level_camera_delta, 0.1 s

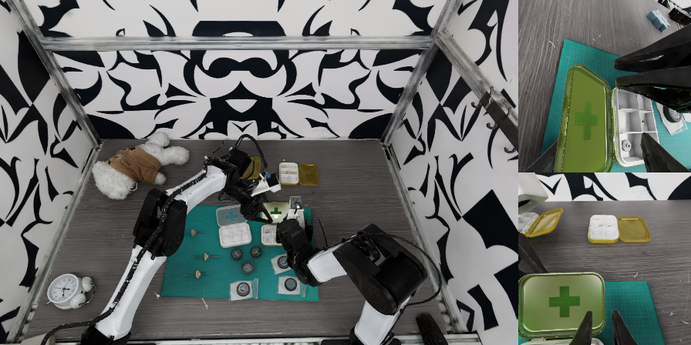R 114 832 480, 2 44 90, 100 0 -2, 16. L 42 846 501, 75 60 -28, -1 -42 -91, 65. Camera 892, 1 79 62, 100 -2 0

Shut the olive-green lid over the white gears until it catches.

R549474490499503500500 L505470497505501497499
